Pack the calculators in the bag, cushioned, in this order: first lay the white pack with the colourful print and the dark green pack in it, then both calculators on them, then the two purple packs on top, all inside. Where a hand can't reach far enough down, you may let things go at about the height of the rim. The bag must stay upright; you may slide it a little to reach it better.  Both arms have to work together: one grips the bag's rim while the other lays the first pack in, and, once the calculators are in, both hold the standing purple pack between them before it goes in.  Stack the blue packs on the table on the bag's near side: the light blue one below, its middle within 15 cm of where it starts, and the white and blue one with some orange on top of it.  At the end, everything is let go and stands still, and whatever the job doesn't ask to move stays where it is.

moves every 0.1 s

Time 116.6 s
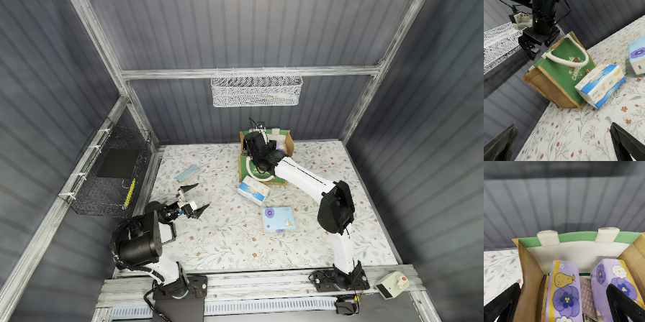C552 R519663408505542590600500494089 L460682350583499555543565437091

R496472469498489499500
R497478457497486498500
R494475450498484499500
R493476449499483500500
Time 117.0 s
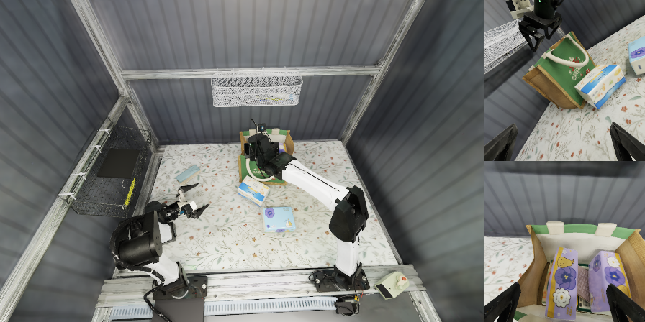C552 R519659397496546589600497506089 L460682350583499555543565437091

R494482450498483500500
R495491451498483500500
R495497452497482499500
R496503453497482499500
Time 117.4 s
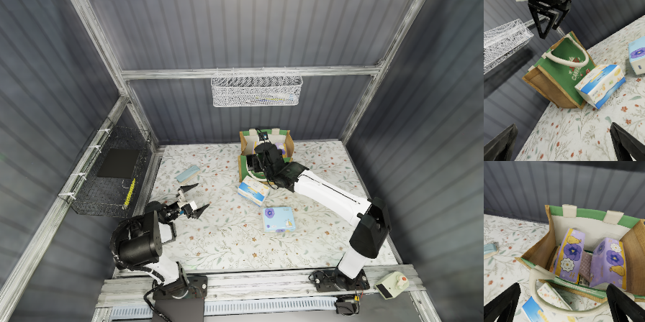C552 R519659382483551584597496522089 L460682350583499555543565437091

R497504455498482500500
R498509457499481501500
R498511460499481502500
R499514465500480502500
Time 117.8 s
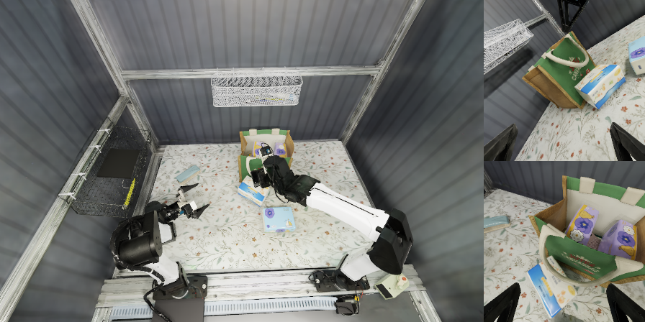C552 R521667369472557577592494538089 L460682350583499555543565437091

R498516469500480503500
R500520474500479503500
R501522479500479503500
R504523486501479503500
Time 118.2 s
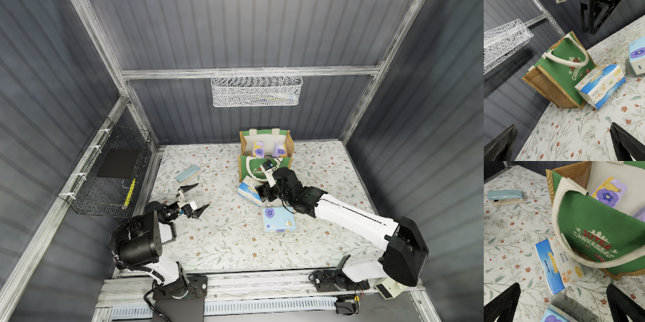C552 R524679360460562567584496554089 L460682350583499555543565437091

R504524489501478503500
R502521493501478503500
R500515496502478504500
R497509497503480504500
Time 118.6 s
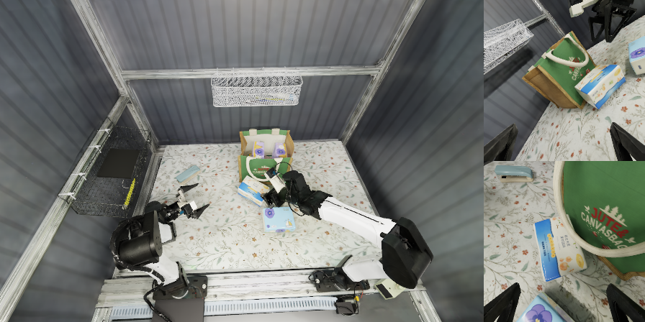C552 R529689359450565558574498567089 L460682350583499555543565437091

R494504497503485504500
R494506497502486503500
R496507499501488502500
R500509500501489501500
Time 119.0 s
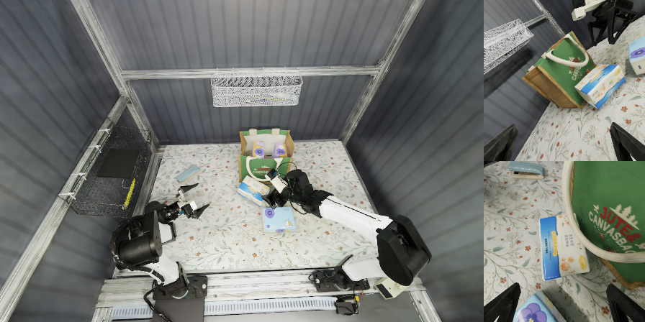C552 R529692360444564552567498575089 L460682350583499555543565437091

R500509499501491501500
R498508498501491501500
R498507498501492502500
R499506499500492502500
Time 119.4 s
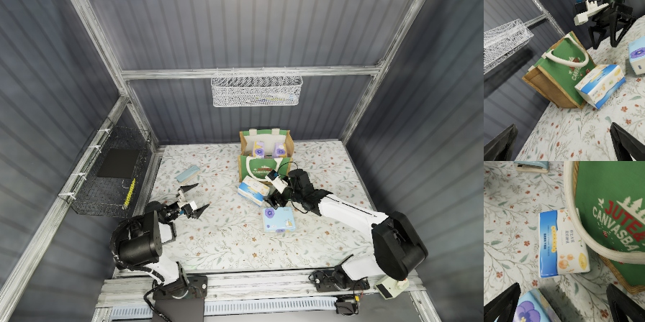C552 R530695361441565548562499578089 L460682350583499555543565437091

R500506499500492502500
R498504498501493502500
R496501497501495502500
R495498496501496502500
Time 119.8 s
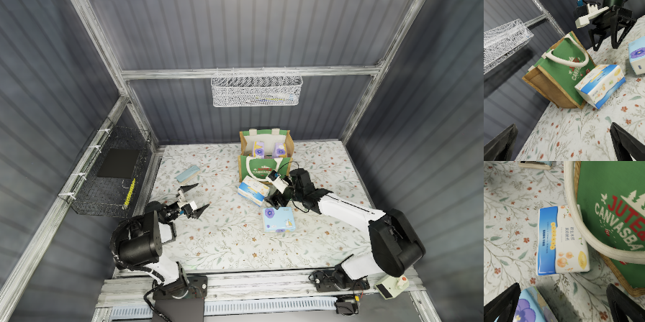C552 R531697361440565546560499580089 L460682350583499555543565437091

R496498496501497502500
R497499497501497502500
R497499497501497502500
R497499497
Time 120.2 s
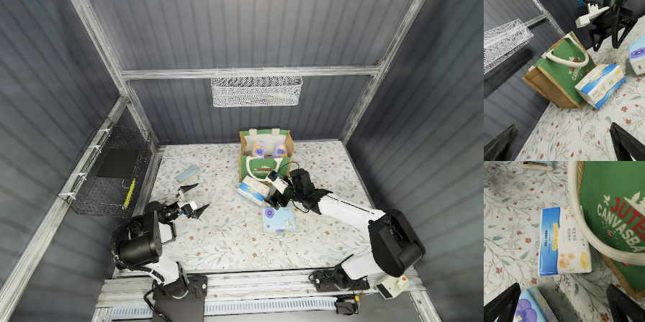C552 R530697360438565545558499581089 L460682350583499555543565437091

R498499498
R499498499
hold
hold
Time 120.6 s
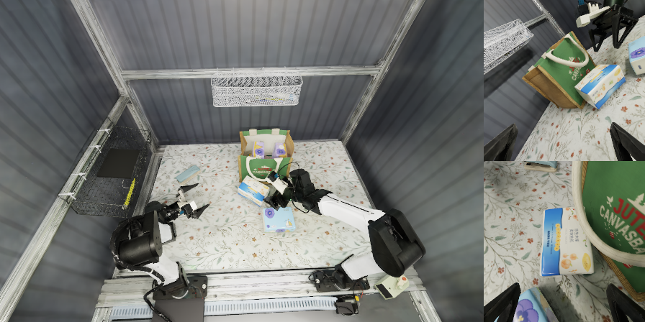C552 R530697360437564544557500582089 L460682350583499555543565437091

hold
R498504503
R495509505
R491518509500499500500
R489527512
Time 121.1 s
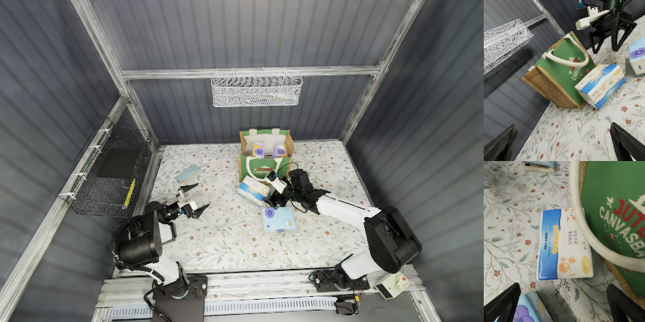C552 R529700362437564544557500582089 L460682350583499555543565437091

R488527513499499499500
R486521512
R484513512
R483509514
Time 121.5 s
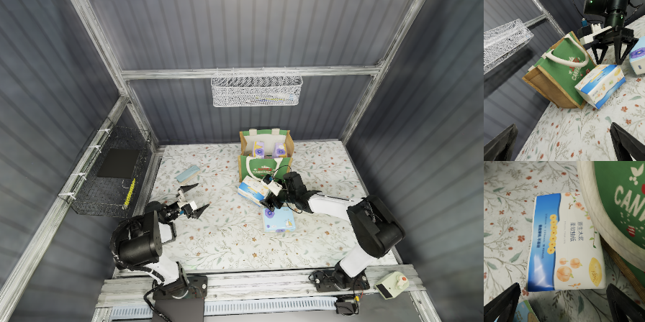C552 R526709364437566541556501583089 L460682350583499555543565437091

R486503513
R488502513
R489502512
R489503512
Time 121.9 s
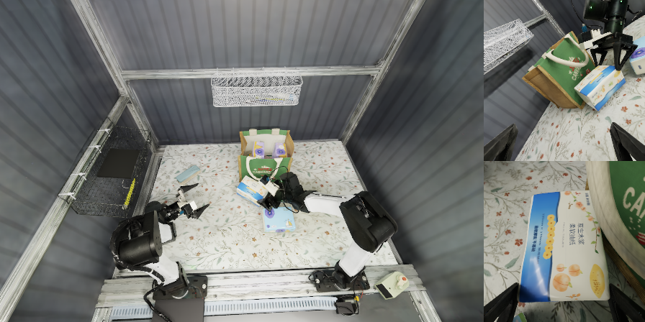C552 R523711365436565541555500584089 L460682350583499555543565437091

R492502511
R493502510
R493502511
R492504511
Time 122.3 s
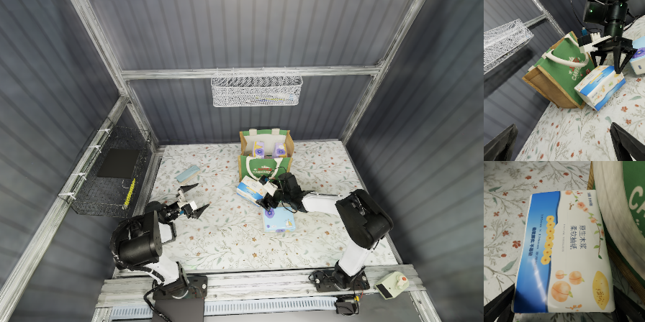C552 R522713366436565541554500584089 L460682350583499555543565437091

R492505511
R493503510
R494500509
R495498509
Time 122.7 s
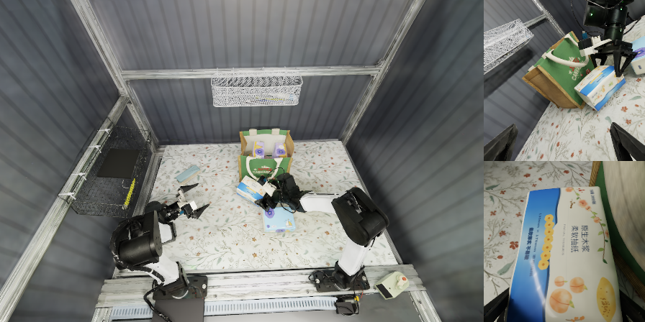C552 R521715367436565541554500584089 L460682350583499555543565437091

R496498508
R496498508
R498499506
R499500503
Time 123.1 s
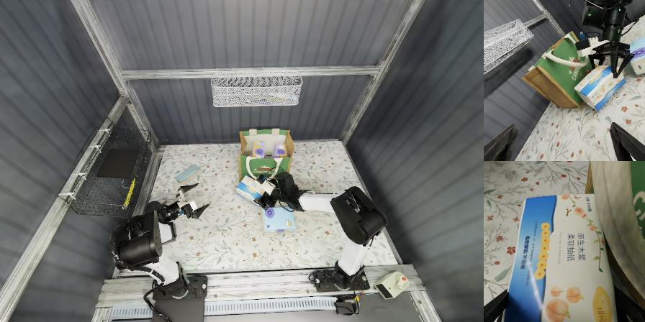C552 R520714368437564543556499583090 L460682350583499555543565437091

hold
hold
hold
hold
hold
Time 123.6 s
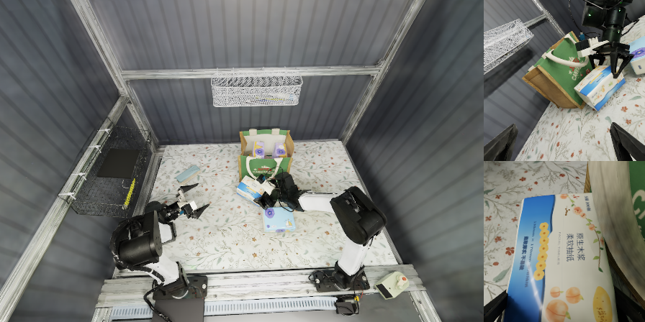C552 R520714369437564543556499583090 L460682350583499555543565437091

R500500500500499500460
R500500500500499500460
R497496496500499500460
R495492491500499500460
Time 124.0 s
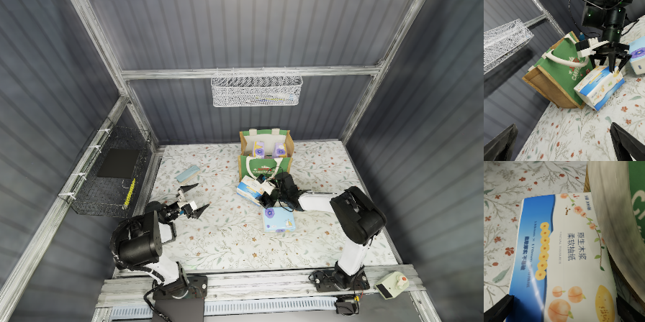C552 R520714369437564544556499583077 L460682350583499555543565437091

R492486483500499500460
R489480477
R492470474
R496464475
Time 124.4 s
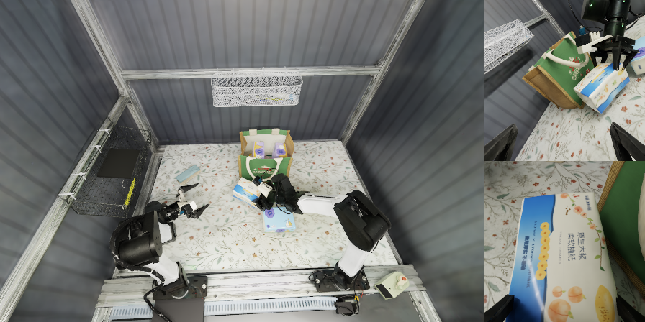C552 R515709363436565542554499584077 L460682350583499555543565437091

R502461476
R504462476
R510466475498500500490
R513468475498498500490
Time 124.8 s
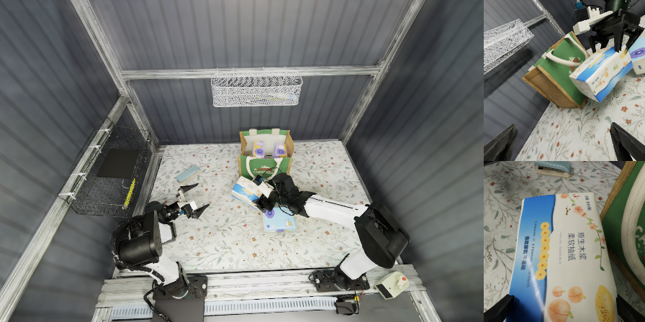C552 R515697357436564543554498584077 L460682350583499555543565437091

R524477476499492500490
R533487475499486499490
R540497474499481499490
R541504470498478498490
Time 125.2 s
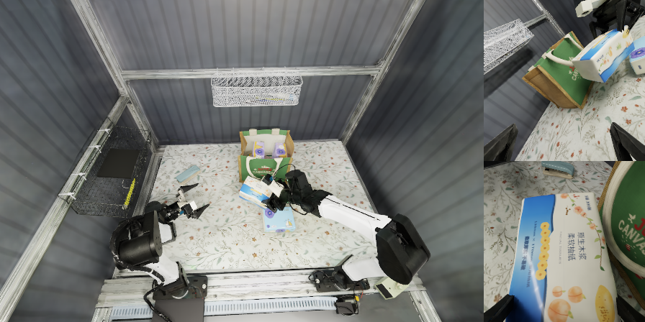C552 R526692353433564538548498588077 L460682350583499555543565437091

R536504465498475499490
R533502463499473500490
R533500462500472501490
R533500460499472502490
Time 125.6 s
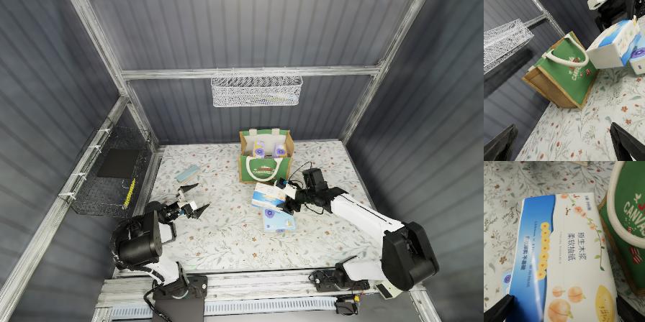C552 R539694349430567525532498595077 L460682350583499555543565437091

R529499460499473503490
R524495463499474504490
R516492468500477505490
R509497473500482505490
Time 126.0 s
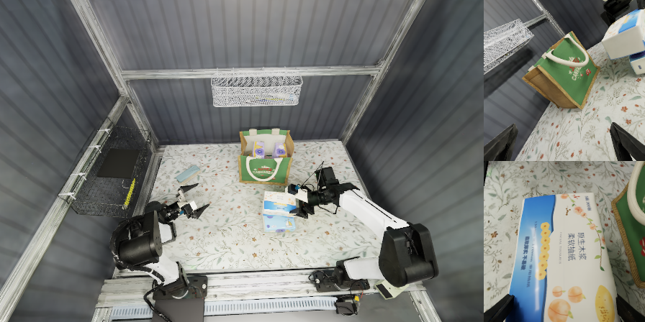C552 R549695343428568512514497599077 L460682350583499555543565437091

R504504475498486505490
R501506479497489505490
R500505482496492505490
R498505484496495506490
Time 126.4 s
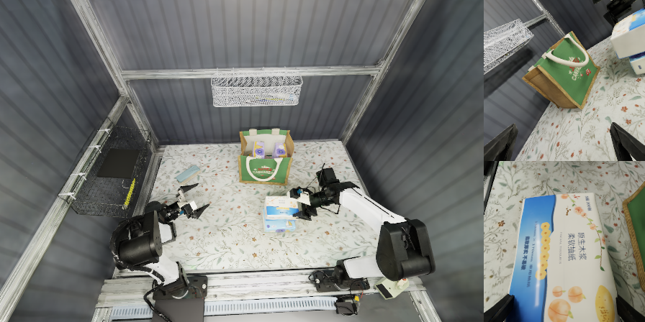C552 R550697341427569507505496600077 L460682350583499555543565437091

R497504485496496506490
R497506485496497506490
R497508486496497506490
R497507487496498506490
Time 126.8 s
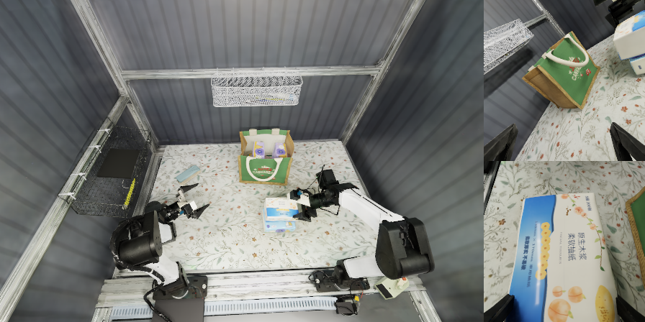C552 R550699341426567506504496600077 L460682350583499555543565437091

R497505487496498505490
R498503487496498504490
R499502487495498503490
R499502487495498503490
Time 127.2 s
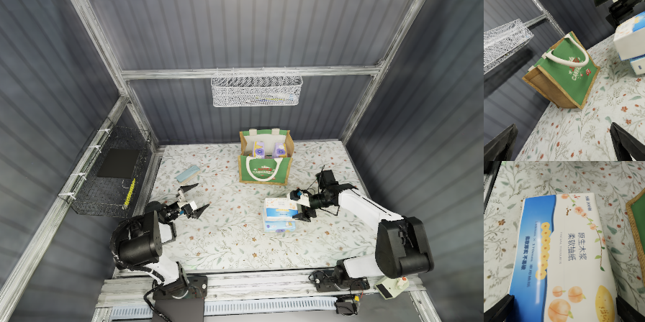C552 R550699341426567506503495600077 L460682350583499555543565437091

R499502487495499503490
R499502488495499503490
R499501490496499502490
R500500494
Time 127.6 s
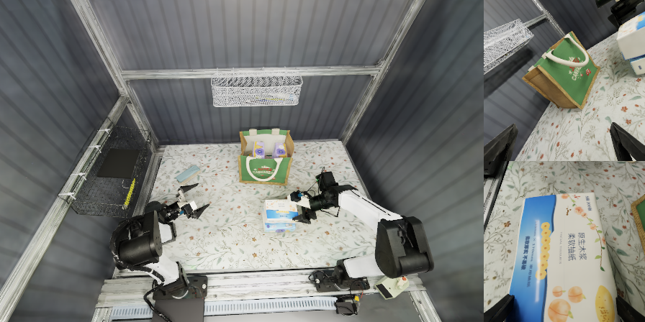C552 R550700338424565503502498600077 L460682350583499555543565437091

R500500496
R500500498
hold
hold
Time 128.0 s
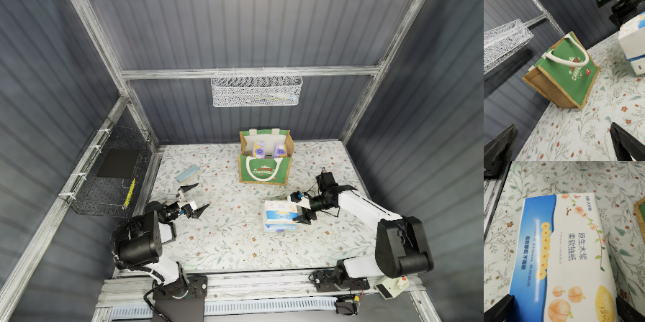C552 R550700338424565502502499600077 L460682350583499555543565437091

hold
hold
R500499501501500500514
R500499501501500500514
R500499500501500500513
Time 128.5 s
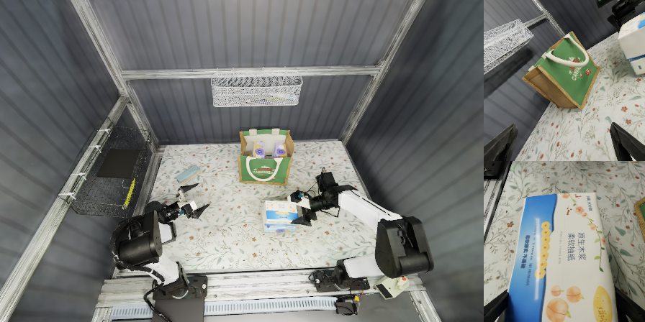C552 R550700338424565502502500600089 L460682350583499555543565437091

hold
hold
hold
R500493501
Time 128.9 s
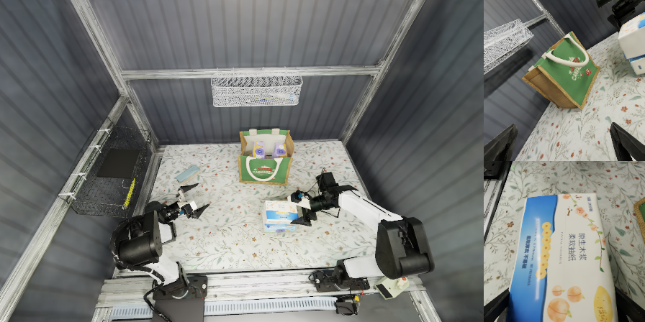C552 R550700337424565502502499600089 L460682350583499555543565437091

R500486501
R501475501
R501464503
R513461502
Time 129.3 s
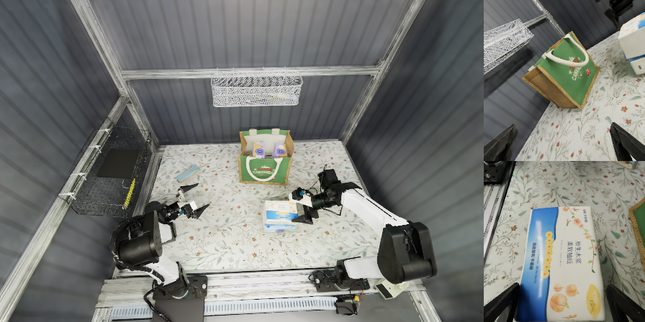C552 R550693338424565503502498600089 L460682350583499555543565437091

R525464499
R526475496
R519484492497498500500
R511490491497497500500
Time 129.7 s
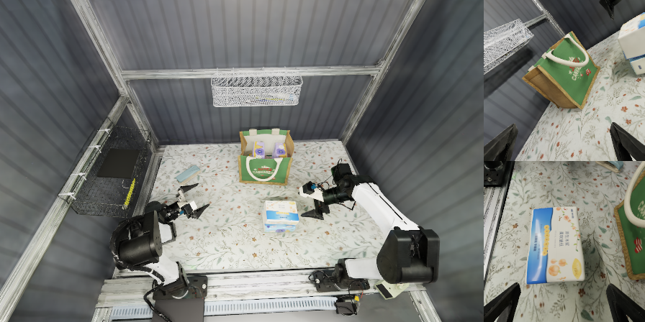C552 R558685339424565505505497600089 L460682350583499555543565437091

R508493493497497501500
R507493497
R507493499
R506493500
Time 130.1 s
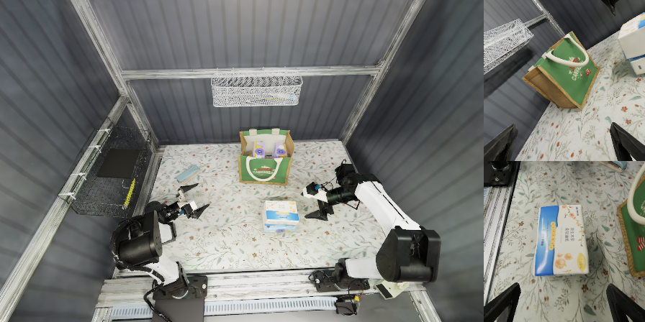C552 R561684337424565504503498600089 L460682350583499555543565437091

R506493500
R504495500
R501497500
R500498501
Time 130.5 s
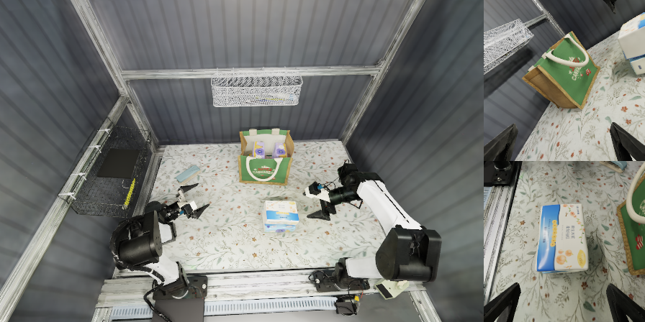C552 R562683337424565503503498600089 L460682350583499555543565437091

R499498502
R499497502
R499497502
R499498502
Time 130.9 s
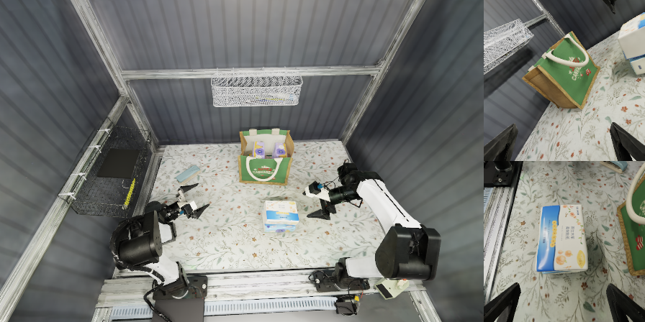C552 R562683337424565503502499600089 L460682350583499555543565437091

hold
hold
hold
hold
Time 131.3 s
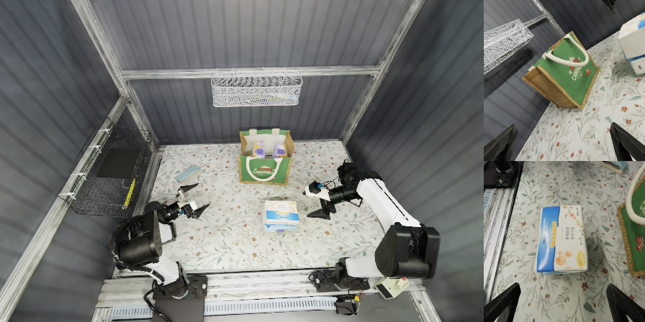C552 R562682337424565502502499600089 L460682350583499555543565437091

hold
hold
hold
hold
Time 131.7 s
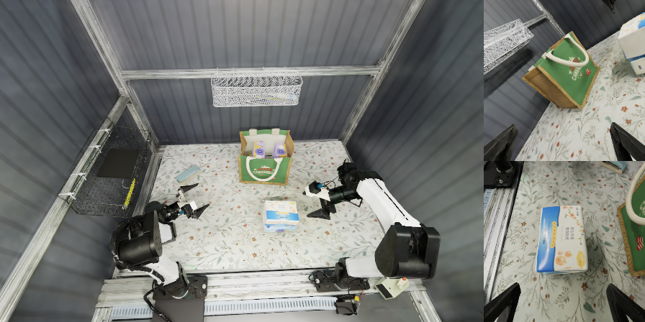C552 R562682337424565502502499600089 L460682350583499555543565437091

hold
hold
hold
hold
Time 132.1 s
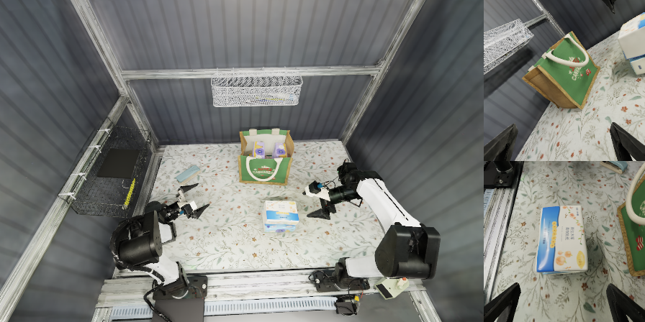C552 R562682337424565502502499600089 L460682350583499555543565437091

hold
hold
hold
hold
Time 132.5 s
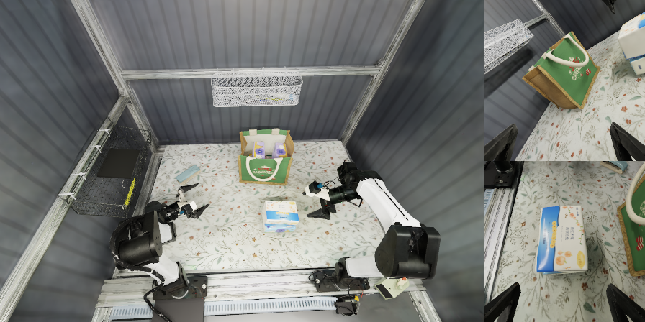C552 R562682337424565502502499600089 L460682350583499555543565437091

done
